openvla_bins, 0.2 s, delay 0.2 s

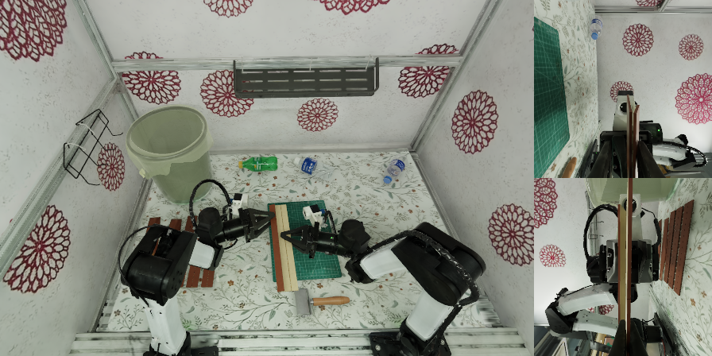R 53 165 785, -98 -13 14, 2 65 76, 2. L 10 120 829, 95 -26 19, -2 -63 -77, 23. Camera 878, -2 -64 -77

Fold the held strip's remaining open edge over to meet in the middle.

128 128 128 128 128 128 0 128 128 127 128 128 128 0
